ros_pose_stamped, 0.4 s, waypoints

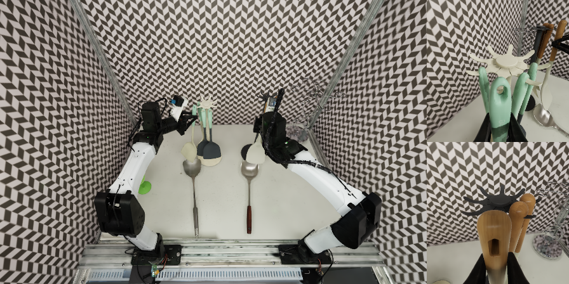R 450 -154 367, 97 -13 -20, -14 -99 -2, 20. L 452 146 364, 60 -78 -18, -79 -61 -2, 18. Camera -111 57 883, 63 1 -78, 0 -100 -2
right_pose: {position: {x: 0.4499, y: -0.1541, z: 0.3665}, orientation: {x: 0.772, y: -0.059, z: 0.632, w: 0.037}}
right_gripper: {position: 0.0195}
left_pose: {position: {x: 0.4517, y: 0.1464, z: 0.3636}, orientation: {x: 0.686, y: -0.343, z: 0.579, w: 0.277}}
left_gripper: {position: 0.0178}

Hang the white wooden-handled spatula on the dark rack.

right_pose: {position: {x: 0.4602, y: -0.1540, z: 0.3682}, orientation: {x: 0.770, y: -0.054, z: 0.635, w: 0.036}}
right_gripper: {position: 0.0000}
left_pose: {position: {x: 0.4563, y: 0.1491, z: 0.3651}, orientation: {x: 0.690, y: -0.334, z: 0.582, w: 0.269}}
left_gripper: {position: 0.0000}
